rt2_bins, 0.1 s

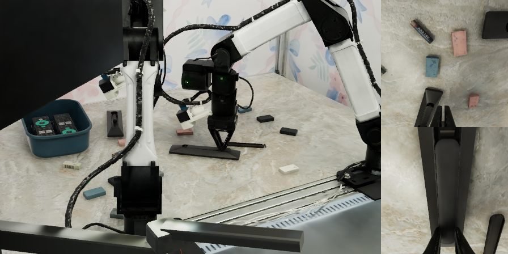R 254 -30 31, -1 -1 -100, 77 -63 0, 16. L 372 120 109, 7 -4 -100, 93 -36 8, 0. Camera -829 658 639, 80 -44 -40, -48 -88 1

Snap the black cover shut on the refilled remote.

0 128 127 127 127 128 128 226 128 128 128 128 128 128 255
